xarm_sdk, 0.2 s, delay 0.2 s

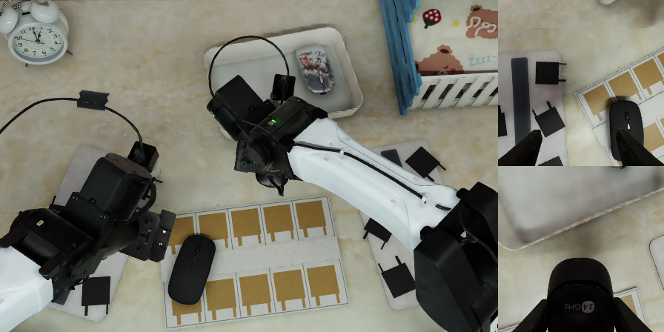R 356 -36 92, 36 -8 -93, -17 -99 2, 57. L 247 165 112, 42 -16 -89, -35 -94 1, 72. Camera 10 13 868, 39 -1 -92, 0 -100 1
right.set_servo_cartesian([356.4, -35.9, 92.2, 179.0, -21.4, -9.4])
right.set_gripper_position(561)
left.set_servo_cartesian([247.1, 165.4, 111.8, 179.5, -27.1, -20.1])
left.set_gripper_position(710)

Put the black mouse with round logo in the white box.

right.set_servo_cartesian([487.8, -47.7, 101.8, 180.7, -24.4, 8.3])
right.set_gripper_position(447)
left.set_servo_cartesian([205.8, 126.8, 101.7, 179.6, -27.8, -23.6])
left.set_gripper_position(732)
